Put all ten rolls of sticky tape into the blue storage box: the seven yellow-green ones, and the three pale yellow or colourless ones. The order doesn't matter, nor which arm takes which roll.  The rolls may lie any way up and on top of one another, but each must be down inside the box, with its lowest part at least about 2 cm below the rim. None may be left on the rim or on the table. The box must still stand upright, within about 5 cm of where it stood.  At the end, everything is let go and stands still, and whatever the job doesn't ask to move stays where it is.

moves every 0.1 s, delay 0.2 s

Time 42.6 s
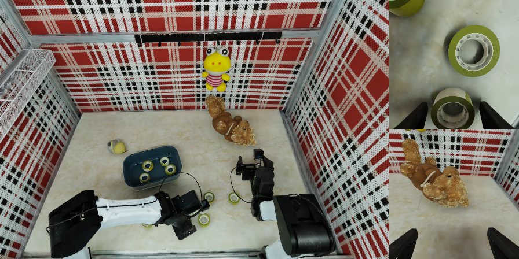C551 R558697374502525597600497498086 L491722315521597511544500410064

L499500500500500500480
L499499500500500500481
L498489503502498497481
L497478506503497493490
L488462521506497490490
L480447536509497487490
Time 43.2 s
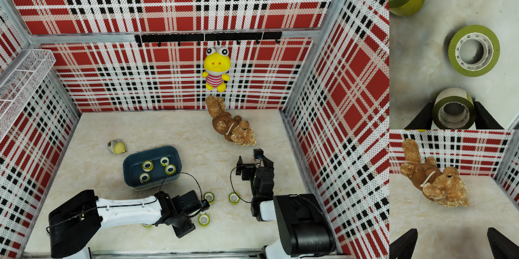C551 R558697374502525597600497498086 L491722315522597511544500410048

L470443554511499489490
L464449560511503493490
L460459562510508498490
L462461563510511500490
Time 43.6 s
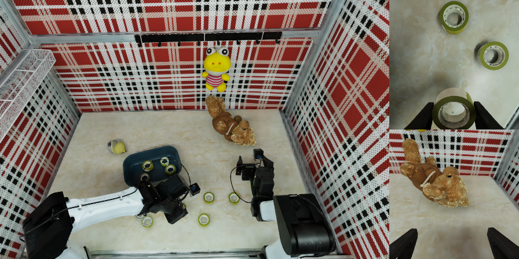C551 R558697374502525597600497498086 L484709327531593520549502413048

L464461563511514500490
L465465561511515501490
L469475554509515502490
L472484548507513503490
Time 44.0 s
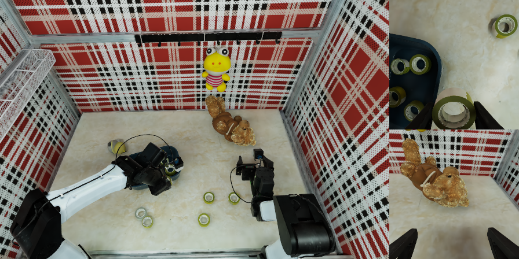C551 R558697374502525597600497498086 L470697350532590528547510412048

L480510534500514505490
L486531524494514506490
L492550512488511507490
L495558505486508506490
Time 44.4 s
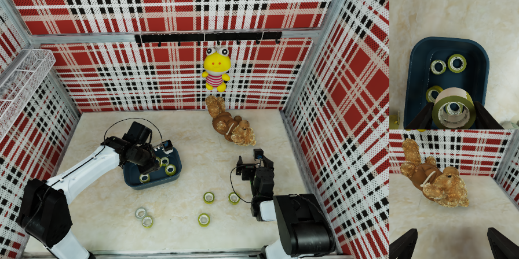C551 R558697374502525597600497498086 L460695366531590529538516409048

L499549501488505504490
L501539502491503502490
L502525504494501501490
L502517505495501500490
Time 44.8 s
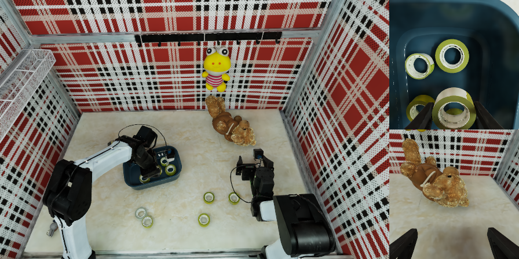C551 R558697374502525597600497498086 L458715367524596511530504405048

L502508505
L501502503
L500498501
L500497502
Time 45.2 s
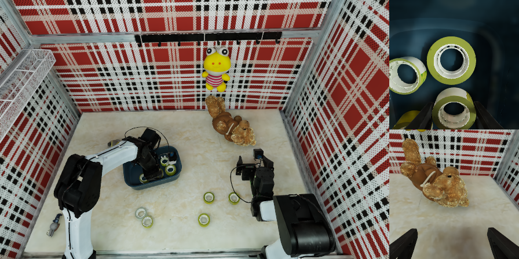C551 R558697374502525597600497498086 L459721368522597506529500404048

L500497502
L500497502
L500498501
hold
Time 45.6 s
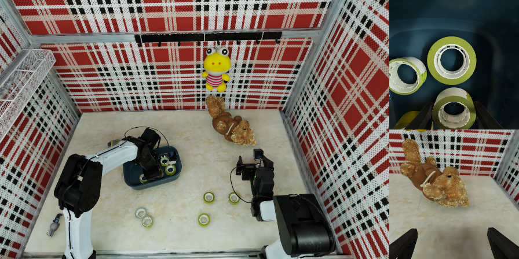C551 R558697374502525597600497498086 L458721368523597506529499404048

hold
hold
hold
hold
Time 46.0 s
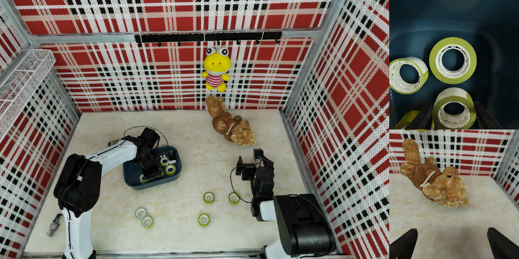C551 R558697374502525597600497498086 L458721368524597506529499404048

R513496503501504500500 L500499500500500500518
R526492506501508500500 L500498500500499500518
R550485511499514500500 L500487501503500499515
R568478516497518500500 L501477501506500498500
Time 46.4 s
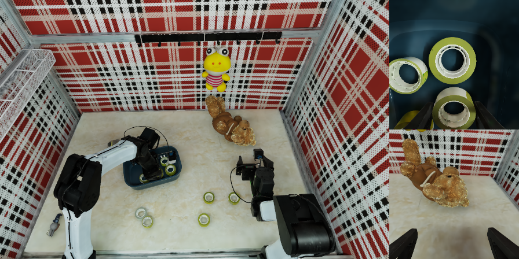C551 R559697375504525597600497497086 L459721368524597506529498404056

R572475517498519500500 L502453501511495495500
R567479514498517500500 L504430500515490493500
R548491509497512501500 L509419496516484492500
R536498506497508501500 L513421493515481491500
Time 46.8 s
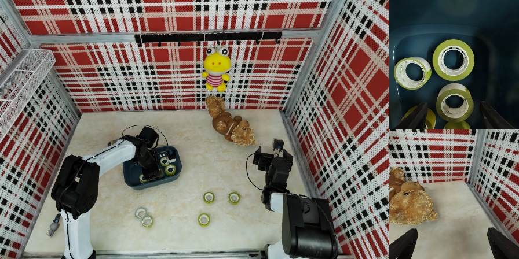C551 R581689380524523594597497476086 L459715369526596510530502405064

R519505504497504501500 L525453483506481494500
R509506502498502501500 L536481476499482496500
R502503502 L550505469493482498500
R501500502 L559514466492481499500
